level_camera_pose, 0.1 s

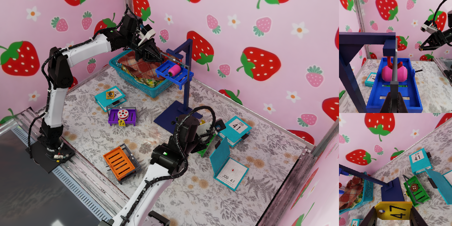R 103 725 560, 45 42 78, 48 63 -61, 42. L -42 663 853, 77 11 -62, -63 -1 -78, 8. Camera 1025, -1 76 65, 100 1 0
R526681390545542578548563439042 L489666463577511438437499422008

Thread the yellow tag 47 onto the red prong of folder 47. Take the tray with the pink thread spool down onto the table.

R530687385542548577555554436038 L489666463577511438437499422002
